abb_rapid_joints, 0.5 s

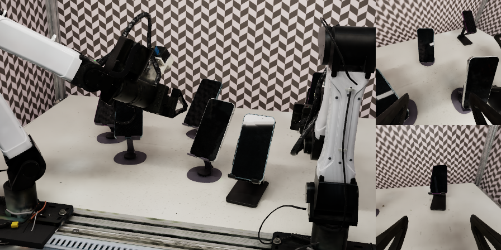R joints 3 91 14 73 4 4, 378 -294 137, 100 -1 -9, -2 -100 -7, 98. L joints -52 67 36 3 -24 -13, 276 68 171, 81 -37 -46, -42 -91 1, 91. Camera -780 -223 562, 90 21 -38, 22 -97 0
T_ROB_R: MoveAbsJ [3.4,90.7,13.8,72.7,4.0,4.2], vmax, fine, tool0;
T_ROB_R: g_MoveTo 98.4;
T_ROB_L: MoveAbsJ [-52.0,67.3,35.6,2.7,-23.8,-13.1], vmax, fine, tool0;
T_ROB_L: g_MoveTo 90.6;

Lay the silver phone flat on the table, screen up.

T_ROB_L: MoveAbsJ [-67.4,85.4,54.5,-9.0,-36.9,-25.8], vmax, fine, tool0;
T_ROB_L: g_MoveTo 90.3;
